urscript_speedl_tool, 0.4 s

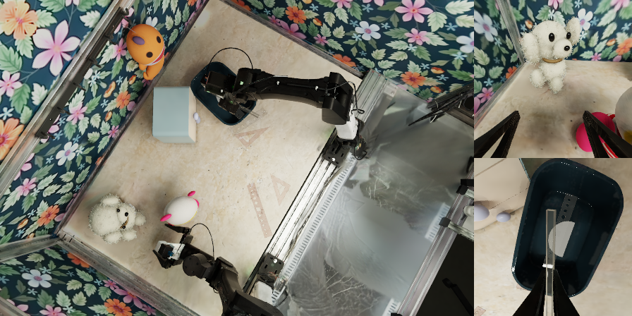R -31 974 305, -20 97 15, 47 -3 88, 11. L -258 987 -179, -88 29 38, 40 3 91, 92. Camera 1088, 0 99 10, 100 0 0

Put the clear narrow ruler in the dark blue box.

speedl(in_tool([0.049, 0.025, 0.018, -0.03, -0.02, 0.29]), a=5) # right
rq_move(239) # right
speedl(in_tool([0.000, 0.000, 0.000, 0.00, 0.00, 0.00]), a=5) # left
rq_move(0) # left
